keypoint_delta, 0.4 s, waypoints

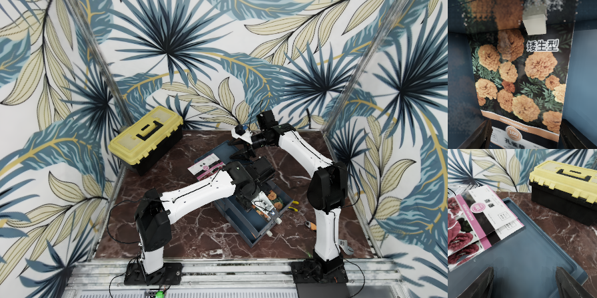R 41 657 524, -90 43 -7, -8 -1 100, 69. L 134 711 336, 36 92 16, -71 38 -59, 69. Camera 894, 1 78 63, 100 -1 0

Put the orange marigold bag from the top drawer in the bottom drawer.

R500500502499504499500500508 L489495490527497532523464525
